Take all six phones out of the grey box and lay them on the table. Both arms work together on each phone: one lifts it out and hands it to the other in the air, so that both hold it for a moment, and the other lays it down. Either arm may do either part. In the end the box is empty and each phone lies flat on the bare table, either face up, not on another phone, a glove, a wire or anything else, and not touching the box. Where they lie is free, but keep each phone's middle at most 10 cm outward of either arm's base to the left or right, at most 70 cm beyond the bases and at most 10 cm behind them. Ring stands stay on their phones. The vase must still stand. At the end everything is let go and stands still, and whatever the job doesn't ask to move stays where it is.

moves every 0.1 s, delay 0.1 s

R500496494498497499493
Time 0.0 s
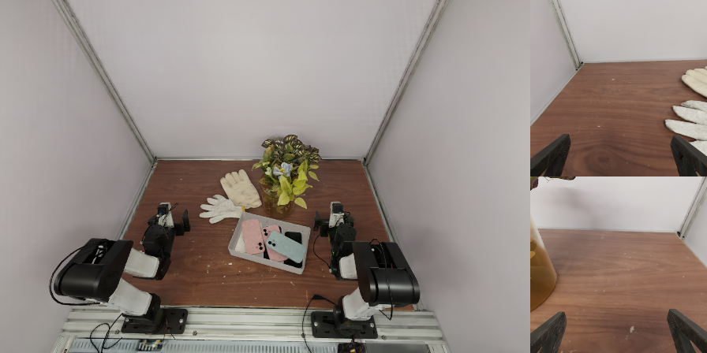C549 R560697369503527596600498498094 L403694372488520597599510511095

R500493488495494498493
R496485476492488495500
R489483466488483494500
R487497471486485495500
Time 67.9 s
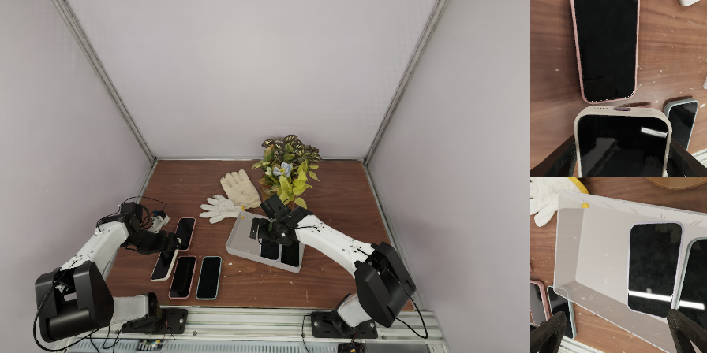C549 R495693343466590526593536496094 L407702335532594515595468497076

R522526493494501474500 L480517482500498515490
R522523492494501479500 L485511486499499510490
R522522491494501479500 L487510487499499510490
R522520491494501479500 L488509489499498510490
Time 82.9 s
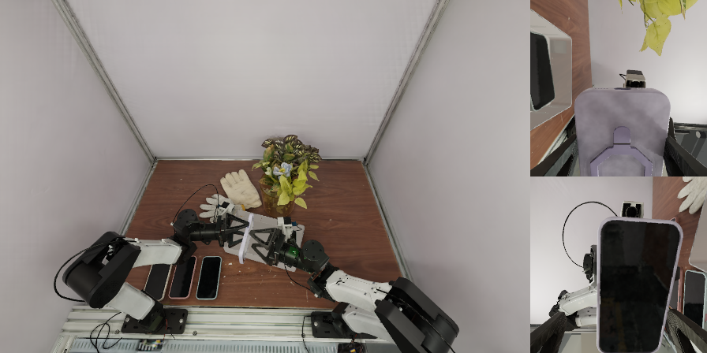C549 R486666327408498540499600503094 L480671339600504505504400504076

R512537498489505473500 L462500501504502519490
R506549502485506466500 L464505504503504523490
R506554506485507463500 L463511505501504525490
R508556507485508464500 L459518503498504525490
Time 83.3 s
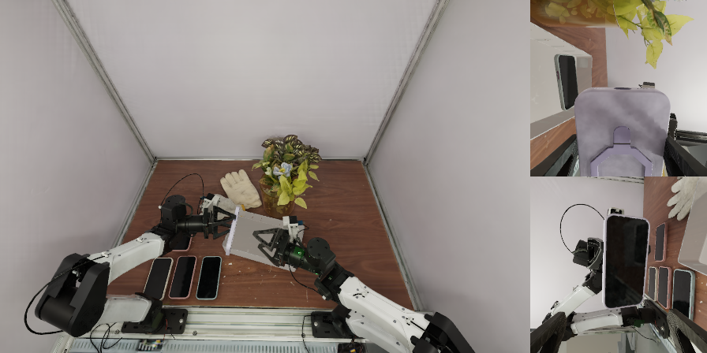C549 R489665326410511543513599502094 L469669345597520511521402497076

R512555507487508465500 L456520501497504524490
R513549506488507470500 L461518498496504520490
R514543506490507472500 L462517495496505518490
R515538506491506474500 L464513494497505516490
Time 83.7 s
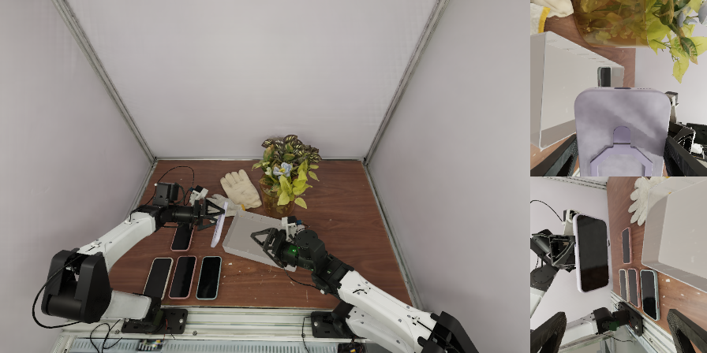C549 R490673328419536545537593493094 L456674352590542514543410497076

R515536506492506474500 L462509498498505515490
R513530504493505479500 L472503496499504510490
R515529504493505479500 L472502495498504510490
R517529505493505478500 L470502495498504510490
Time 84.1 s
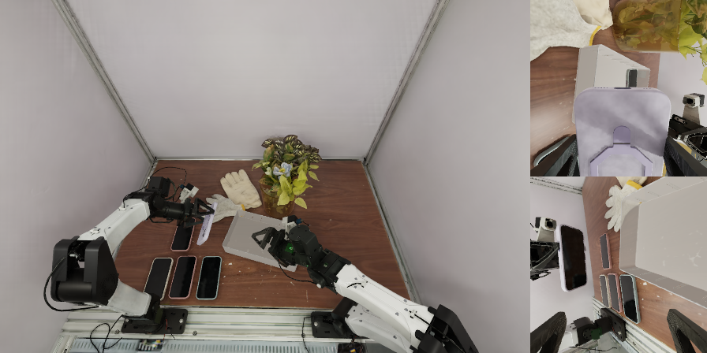C549 R493679330428551546551585487094 L444679356581557514558419496076

R518529507493505476500 L464502501498502512490
R521530508493505475500 L460505502499501513490
R524531509493506474500 L461508499498502513490
R526531509492506474500 L462510497497502513490
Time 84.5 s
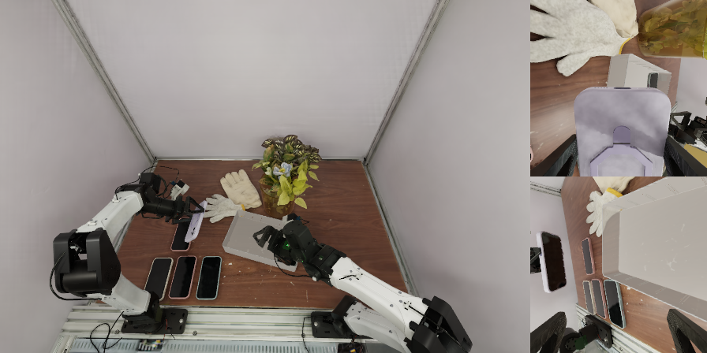C549 R495683332439564546565574483094 L430682361570569516571430494076

R523526506493505479500 L475506494497502509490
R524525506493505479500 L475507493497502509490
R525525505494505478500 L473509493498502509490
R525526508493506476500 L467513496498501511490
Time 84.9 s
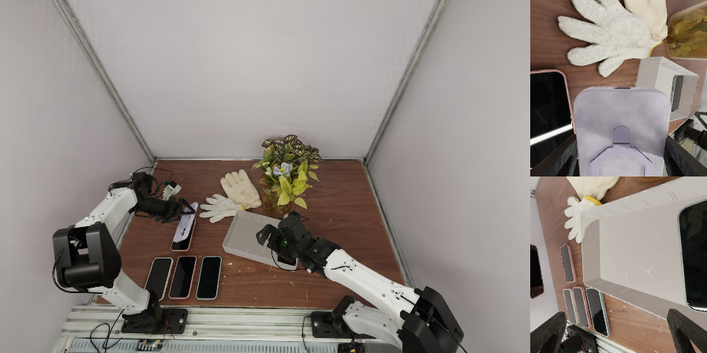C549 R499687335450574545574564479094 L420687362560578517580440494076

R524523505494505479500 L473510496498500508490
R526523506494506478500 L475513496499501509490
R528523506493506477500 L474516497500501511490
R529523508493506475500 L469521498500500512490
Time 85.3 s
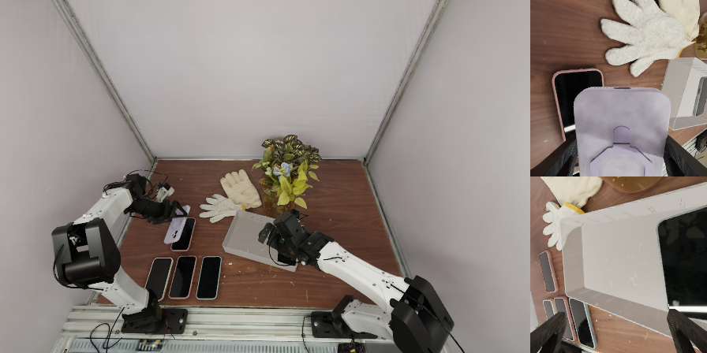C549 R501690338460580545581554475094 L411692363551584518586449495076

R532524509492507472500 L466527495499500515490
R535524508492507470500 L466530494498500516490
R533522505492506473500 L473525493498500514490
R534520503492506472500 L475522494499500515490
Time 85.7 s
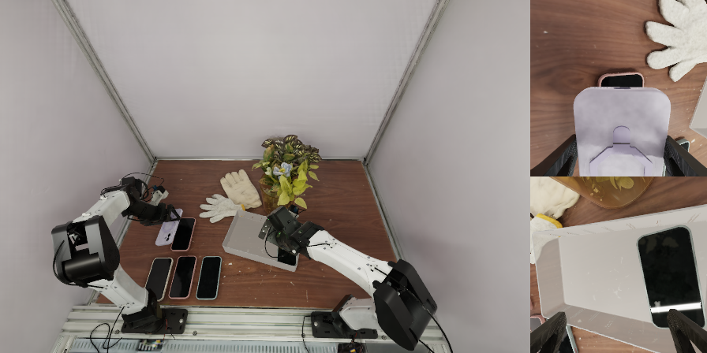C549 R505694342477587543587538470094 L400700364537591520593464495076

R533518501492506472500 L477518495500499515490
R531517501493506473500 L479516495500499514490
R528515497493505478500 L485509495500499510490
R529514495493505477500 L487506496500499510490
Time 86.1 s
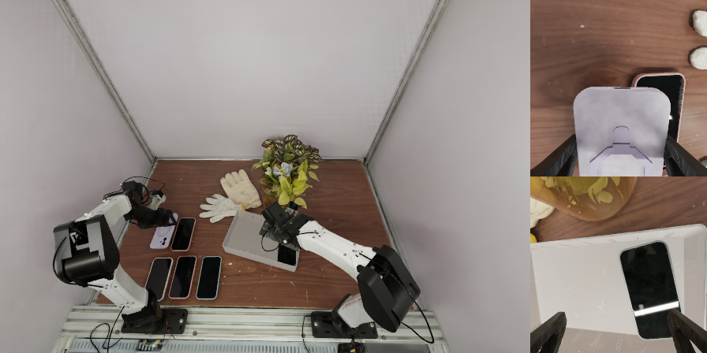C549 R510697346495591541591521465094 L392707364521595521598480496076

R527511495493505477500 L489505496500499510490
R525511496493505477500 L490505495500500510490
R524511494493504478500 L491504494500499509490
R524510492493504480500 L493501495500499508490
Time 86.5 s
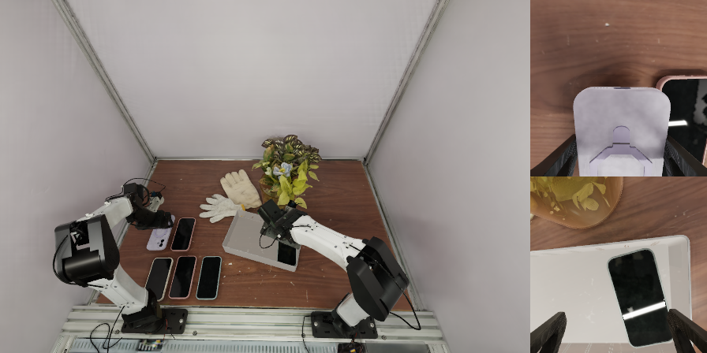C549 R512699347506592538592510463094 L388711364510597522599490498076

R523509492494504481500 L495499496501500508490
R523509492494504480500 L495498497501500508490
R522509492494504480500 L495498496501500508490
R521508492494504482500 L496495497501499506490
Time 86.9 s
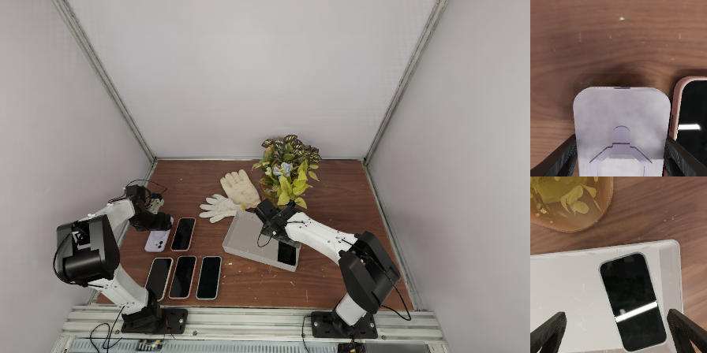C549 R513699348513592537592503461094 L386713364504597522600497498076

R521506491494503485500 L499493497501500503490
R520505490495503487500 L501492497
R518505490495502488500 L502492497
R518505491495502488500 L503492496
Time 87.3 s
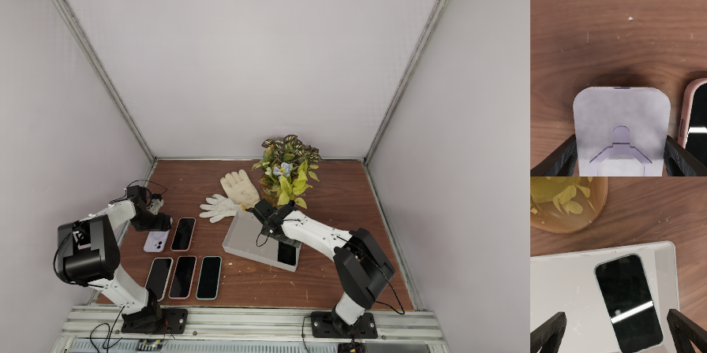C549 R514700348517592536592498460094 L385714364500597523600501498076

R517505491495502488500 L503492495
R516505491496502489500 L503493495
R513504491496501492500 L503496495
R510502492497501495500 L503500495
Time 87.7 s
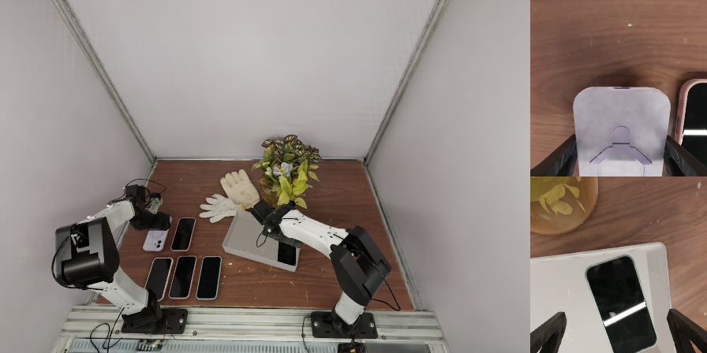C549 R516701347524591534591491459094 L385711364499597525600501498076

R507501495497501497500 L502502496
R504501497 L501501498
hold
hold
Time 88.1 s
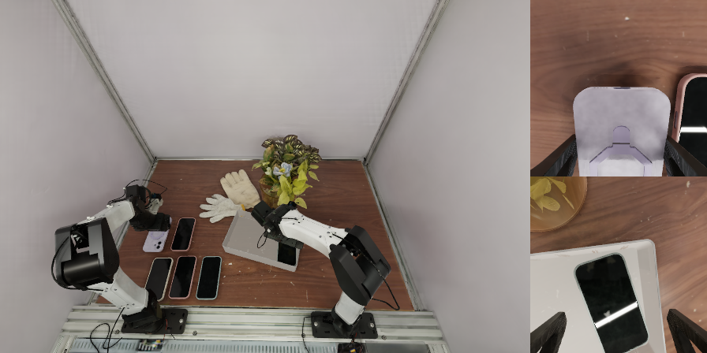C549 R518701346527591531590487459094 L385711363500597523600501497076

hold
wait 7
R493506498
R488512496
R489519494
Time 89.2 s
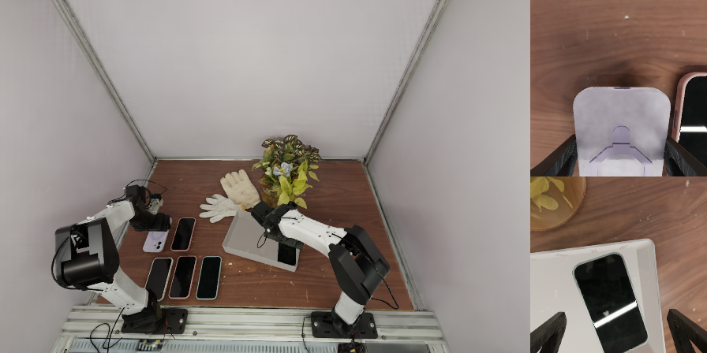C549 R518702346528591531590487459094 L385711363500597523600501497076

R491522493
R499520493
R505519492
R508513492
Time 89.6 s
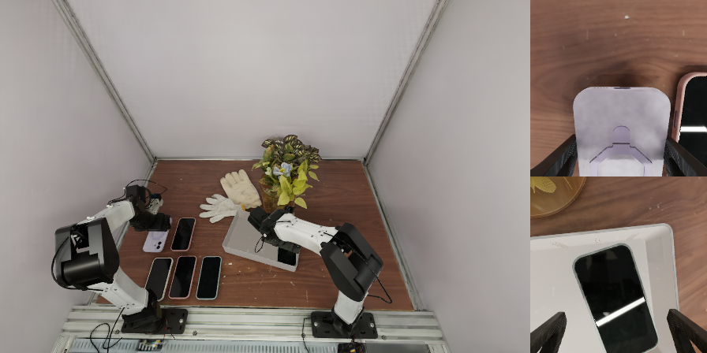C549 R516708344528591530590486459094 L385711363500597523600501497076

R510507492
R511502492
R513498491
R514497491
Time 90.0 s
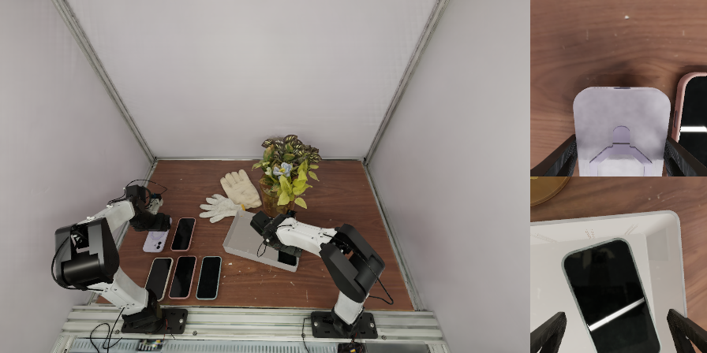C549 R518710342527591531590488459094 L385711363500597523600501497076

R514498491
R512498493
R510498494
R507489499
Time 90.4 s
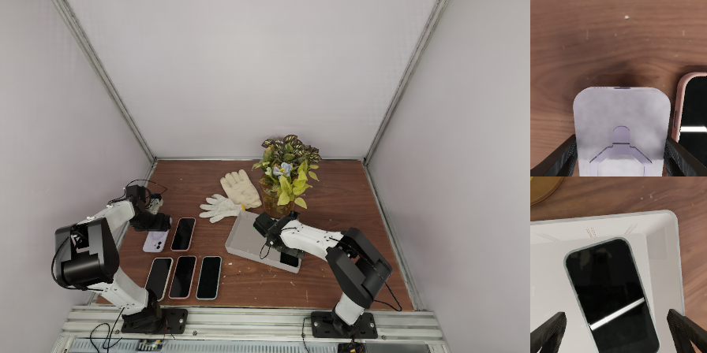C549 R519710341526591532590489458094 L385711363500597523600501497076

R506481504
R505474508
R503471509
R503479504
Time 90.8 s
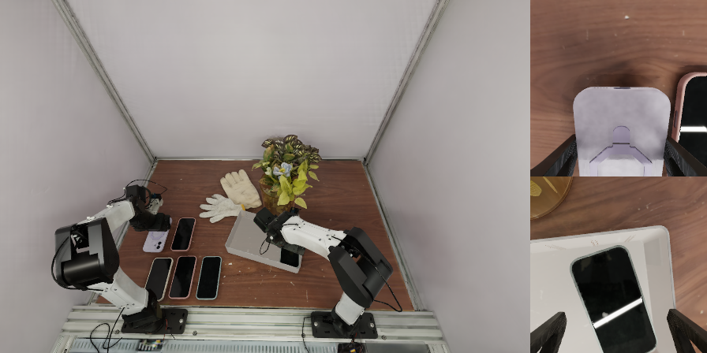C549 R519705344526591532590489457094 L385711363500597523600501497076

R504488499
R506495496
R505496496
R503495498
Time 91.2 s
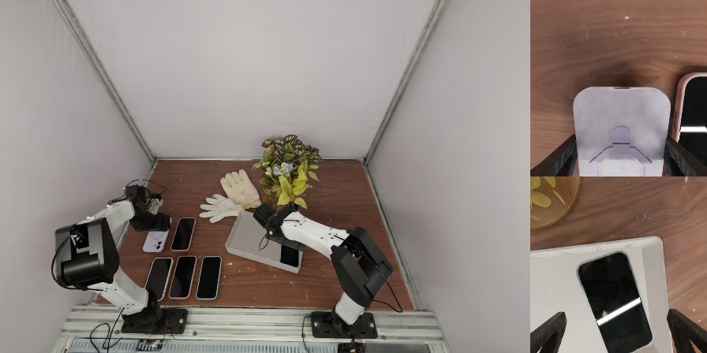C549 R520702345527591531590488458094 L385711363500597523600501497076

R503495498
R502496499
R501496499
hold
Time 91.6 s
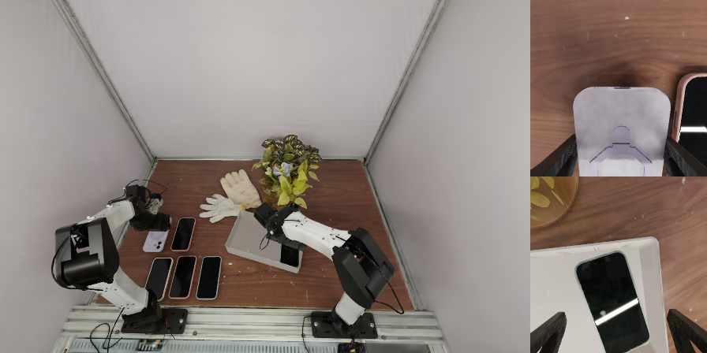C549 R520701345527591532590488459094 L385711363500597523600501497076

hold
hold
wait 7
R496501502 L500510499
R491501505 L500519500
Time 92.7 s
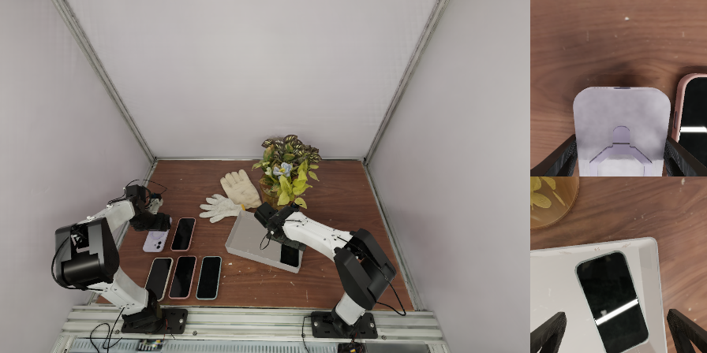C549 R520701344526591531590488459094 L385712363500597524600501497076

R493514511 L500523499
R496524515 L501523495
R498526513 L502517494
R500527513 L501510495
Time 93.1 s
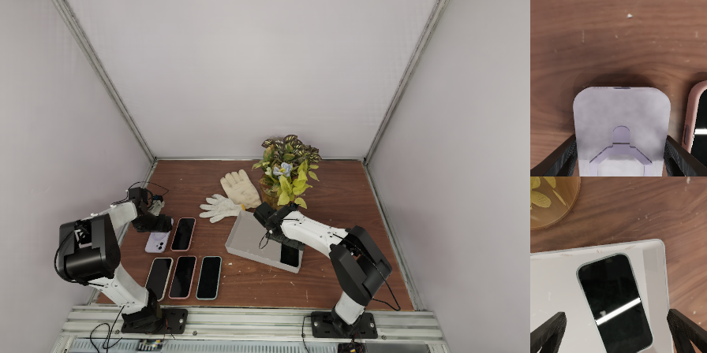C549 R520704346527591531590487459094 L385716364500597524600501497076

R499524513 L501507495
R499524513 L502506494
R499522512 L502507492
R498519510 L502507492
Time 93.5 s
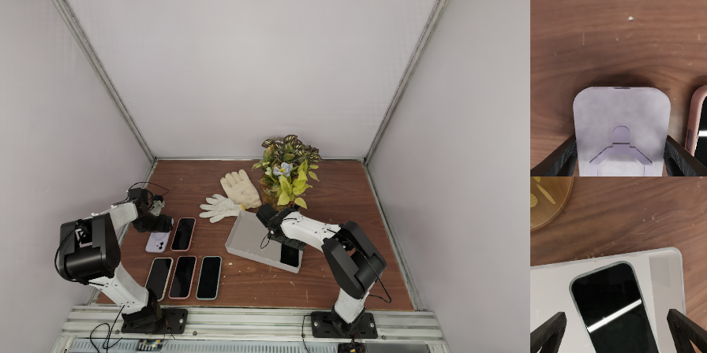C549 R521711348527591530590487458094 L385717365500597525600501497076

R498516509 L502507492
R498516508 L502506492
R499516507 L502504492
R500516507 L502504492
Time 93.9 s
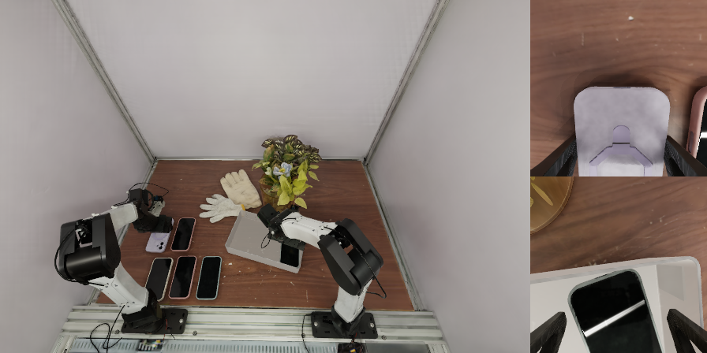C549 R521714350527591531590488458094 L385717365500596526600501498076

R500515506 L502504492497500500490
R500513505 L502504493497500500490
R499510504 L501504494497500500490
R499509503 L501503494497500500490
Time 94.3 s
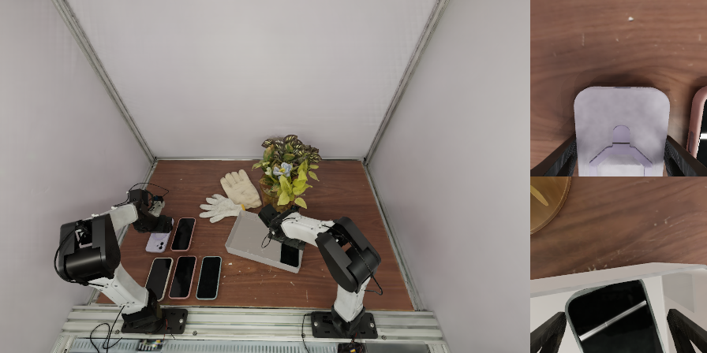C549 R522715351526591531590488459094 L385717365499596527600501498076

R499508502 L501503494497500500490
R499508502 L501503494497500500490
R499508502 L501503494
R499507502 L502503494
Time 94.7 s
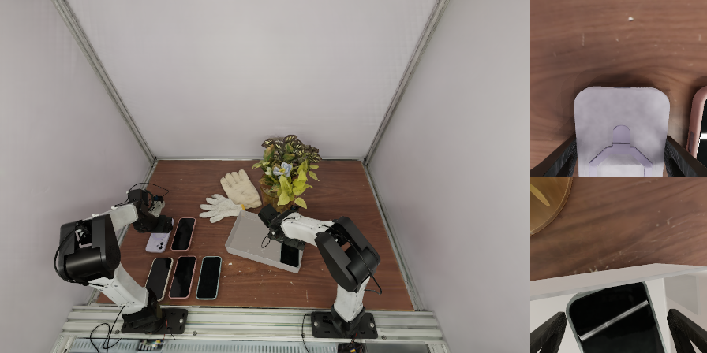C549 R521716351526591531590488459094 L385717365499596527600501498076

R500506501 L502503494
R500505500 L502503494
R501505500 L502503494
R501505499 L502503495
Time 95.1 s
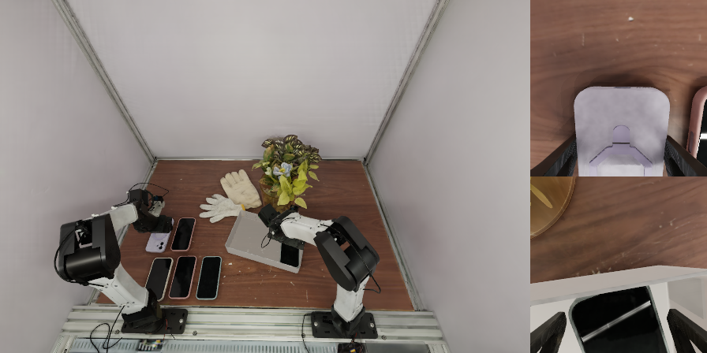C549 R521716352526591532590489459094 L385717365499596527600501498076

R501505498 L502503495
R501505498 L502503495
R501505498 L502503495
R502505498 L502503495
R502505498 L502503495
R502505498 L502503495
R496505495500493502500 L502503495
R490506493501486506500 L502503495
R487506492501480508500 L502503495
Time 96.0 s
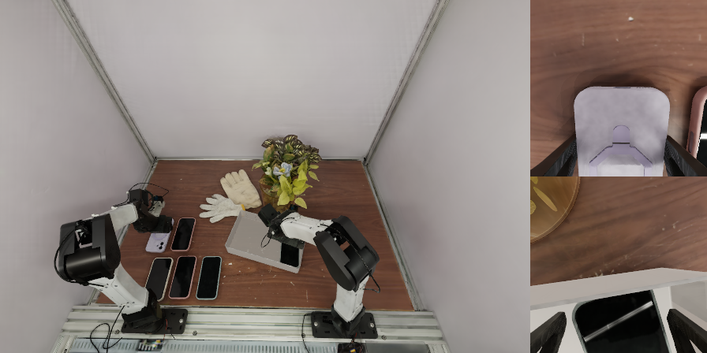C549 R521716353524590536592491461094 L385717365499596527600501498076

R484505492498475508500 L502503495
R481504491495473507500 L502503495
R481503490493473504500 L502503495
R484503489493478503500 L502503495
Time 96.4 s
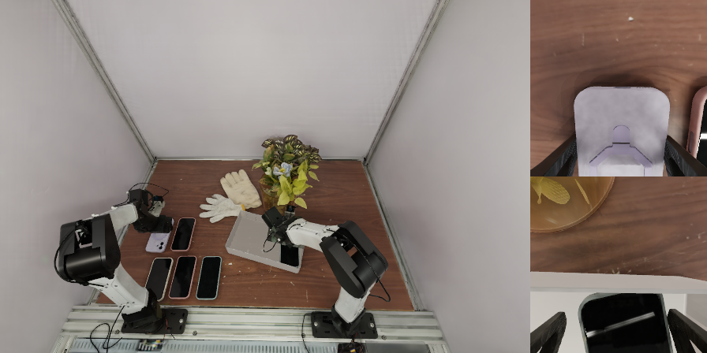C549 R518717353512591540598496480094 L385717365499596527600501498076

R485503487493477502500 L502503495
R484503485492475502500 L502503495
R486503484492479502500 L502503495
R488503482492477502500 L502503495
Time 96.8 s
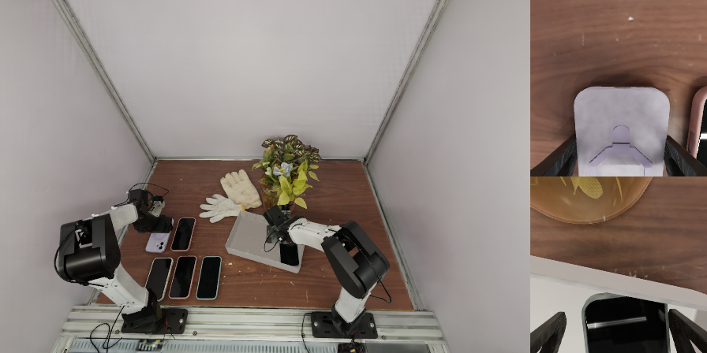C549 R516717354506591540600496495094 L385717365499596527600501498076

R489503480491475502500 L502503495
R492503480492479502500 L502503495
R494503481493485501500 L502503495
R495503482494490501500 L502503495
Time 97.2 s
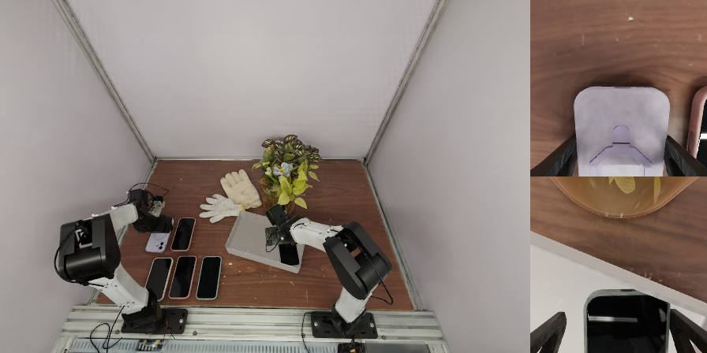C549 R514717353499593538599496511094 L385717365499596527600501498076

R496503483494493501500 L502503495
R497503483494495501500 L502503495
R497503483494495501500 L502503495
R498503485495496501500 L502503495
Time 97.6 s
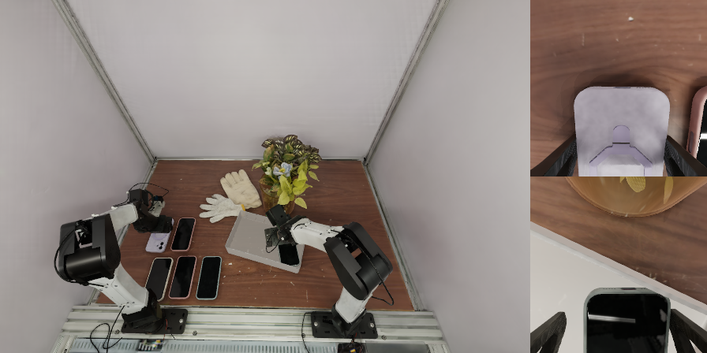C549 R513717352496593536599498516094 L385717365499596527600501498076

R498502488496497500500 L502503495
R499501491497498500500 L502503495
R499501494 L502503495
R500501495 L502503495
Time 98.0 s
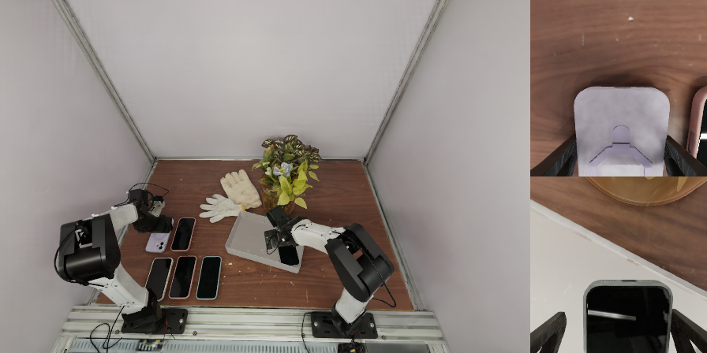C549 R512717350494594534598499519094 L385717365499596527600501498076

R501501497 L502503495
R501501498 L502503495
R501501498 L502503495
L502503495
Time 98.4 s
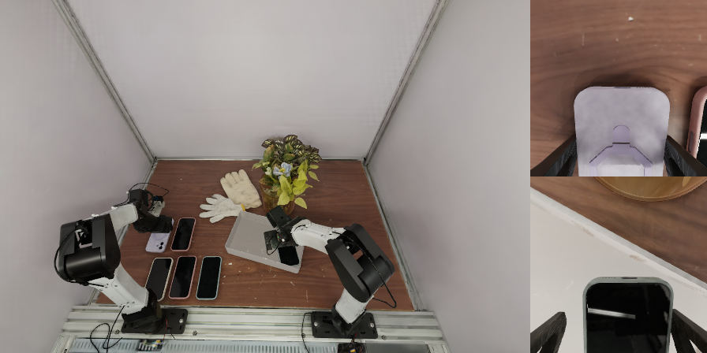C549 R512717350494594533598499519094 L385717365499596527600501498076

L502503495
L502503495
R502501500 L502503495
R502500500 L502503495
R502500500 L502503495
L502503495
R502500501 L502503495
R506500501 L502503495497500499514
R509500502500502499500 L502503495497500499512
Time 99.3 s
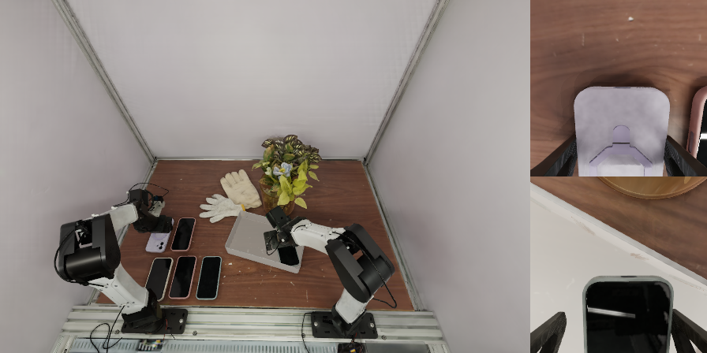C549 R512717349494594533598500519094 L385717365499596527600501498076

R509501502500502499486 L502503495498500499510
R508500504500501499486 L498498505
R506500504501501499492 L498498505
R505500505 L498498505
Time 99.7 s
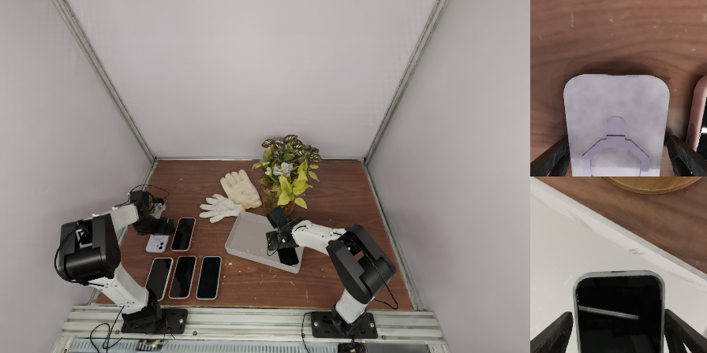C549 R513717349494594532598500519081 L386719362500597523600500498087

R505500505 L498498505
R505500504 L498498505
R505500504501501500460 L498498505
R504500504501501500460 L498498505
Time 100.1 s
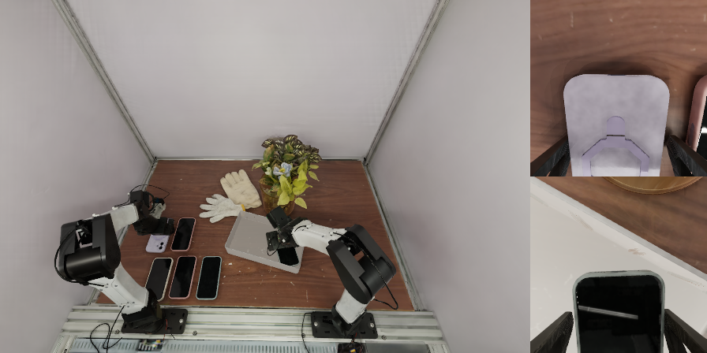C549 R513717349494595532598500520076 L386719362500597523600500498087

R503500504501501500460 L498498505
R502500503501502500460 L498498505
R502500503501502500460 L498498505
R502490505 L498489505
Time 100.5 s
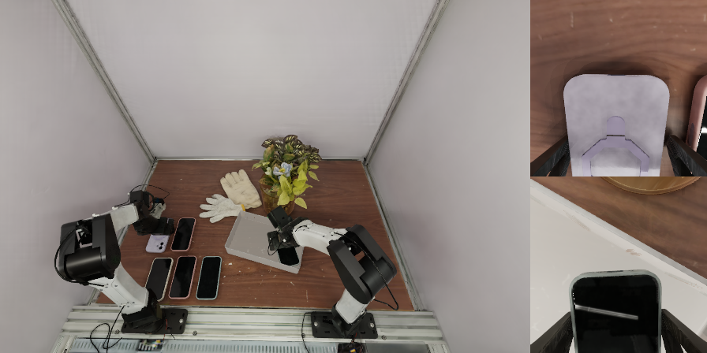C549 R513717349494595532598500520076 L386719362500597523600500498087

R503481506 L497480505
R502462507 L498465505501500497500
R499443509 L498451506502500494500
R494429506504500506490 L505443510504501487507
